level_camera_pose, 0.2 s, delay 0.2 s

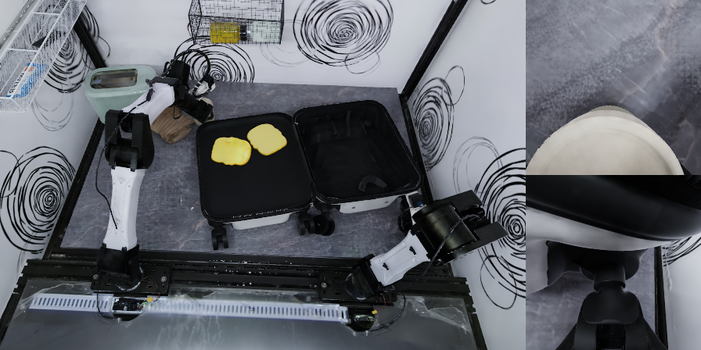R 462 858 393, -1 45 89, 91 -36 19, 42. L -204 851 771, 32 86 41, 79 0 -61, 78. Camera 894, 1 86 51, 100 -2 0
R615715348499545589591464519042 L449713443532586541579500439078

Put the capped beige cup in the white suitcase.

R614715348497545589592466520036 L449703442532586540579499439072
